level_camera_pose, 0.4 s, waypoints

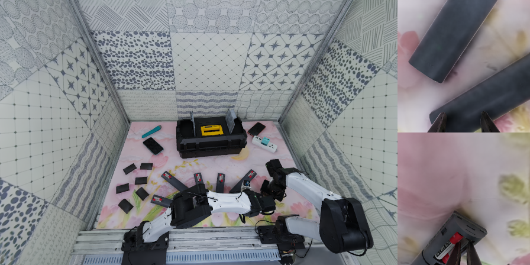R 370 848 295, -1 100 0, 83 1 -56, 5. L 226 846 253, 7 93 37, 98 2 -22, 34. Camera 877, 1 76 65, 100 -2 0
R592712324499600500583501444005 L556712313507593537598502478034

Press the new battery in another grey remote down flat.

R591710323495600496583502444005 L556713313505593535598503478034
